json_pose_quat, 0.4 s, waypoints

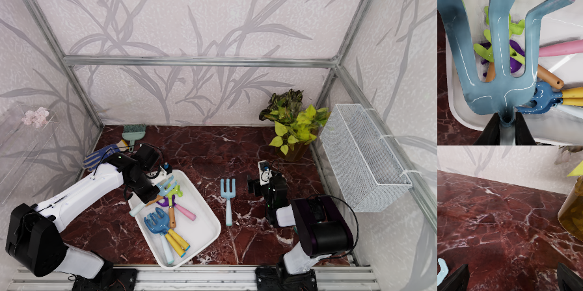R 377 -252 82, 92 16 -36, 21 -97 11, 94. L 253 173 131, 13 -9 -99, -70 -71 -3, 17. Camera -135 -66 884, 64 -1 -77, 0 -100 1
{"right": {"position": [0.377, -0.252, 0.082], "rotation": [0.015, -0.815, -0.116, -0.567], "gripper": 0.094}, "left": {"position": [0.253, 0.173, 0.131], "rotation": [0.015, 0.922, -0.379, 0.078], "gripper": 0.017}}

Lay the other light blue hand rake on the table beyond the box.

{"left": {"position": [0.368, 0.213, 0.135], "rotation": [0.086, 0.981, -0.169, 0.039], "gripper": 0.000}}
